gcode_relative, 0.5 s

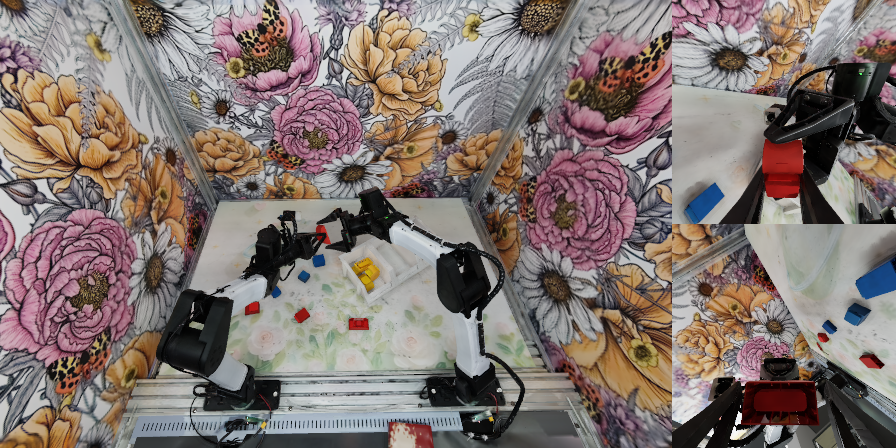R 405 81 197, -1 94 -35, -52 -31 -80, 82. L 394 96 205, 62 -77 -15, -56 -57 60, 31. Camera -136 54 887, 65 -1 -76, -2 -100 0

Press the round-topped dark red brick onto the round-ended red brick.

T1 G91 G1 X-60.0 Y-56.6 Z9.5 A-9.1 B-26.6 C11.1 S73.0
T2 G91 G1 X-48.6 Y65.5 Z-33.1 A-2.1 B27.7 C15.7 S19.7
